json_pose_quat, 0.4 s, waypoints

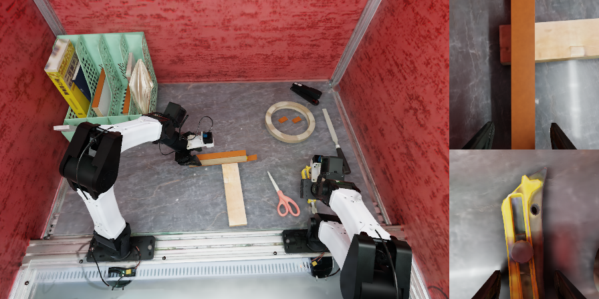R 179 -335 16, 40 -5 -91, -11 -99 1, 50. L 305 67 61, -1 -55 -83, -100 0 1, 55. Camera -164 -1 848, 53 -3 -85, -4 -100 1
{"right": {"position": [0.179, -0.335, 0.016], "rotation": [0.015, 0.977, -0.054, 0.208], "gripper": 0.050}, "left": {"position": [0.305, 0.067, 0.061], "rotation": [0.206, 0.677, -0.677, 0.200], "gripper": 0.055}}

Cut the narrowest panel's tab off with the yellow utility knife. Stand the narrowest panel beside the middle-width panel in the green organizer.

{"right": {"position": [0.181, -0.335, 0.017], "rotation": [0.015, 0.976, -0.054, 0.212]}, "left": {"position": [0.303, 0.071, 0.052], "rotation": [0.199, 0.685, -0.673, 0.194], "gripper": 0.054}}
